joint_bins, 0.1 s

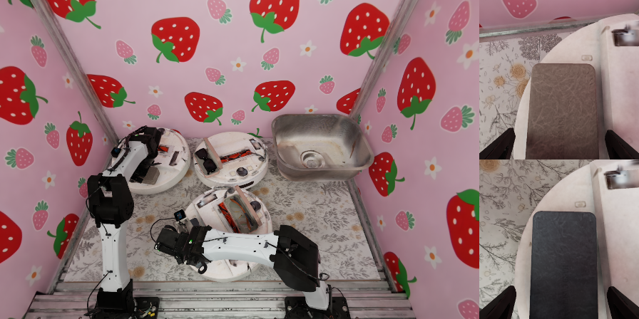R joints 76 113 89 -48 27 42, 185 98 102, 51 15 -85, 45 -89 12, 91. L joints -3 133 120 -67 -35 -81, 486 376 99, 15 56 -82, 98 -18 7, 91. Camera -132 -45 908, 65 -1 -76, -1 -100 1

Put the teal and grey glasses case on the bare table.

128 128 126 130 128 128 239 128 128 126 130 128 128 240
